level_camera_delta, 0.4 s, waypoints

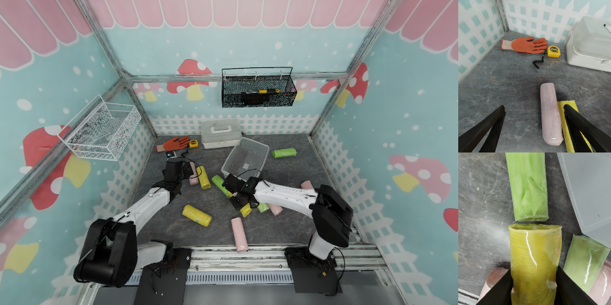R 51 739 284, -9 97 23, 79 -7 61, 40. L -258 673 431, -20 60 78, 95 -9 31, 88. Camera 797, 0 78 62, 100 0 0

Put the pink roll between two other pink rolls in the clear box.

R508430521493485511484 L514496494484501491499
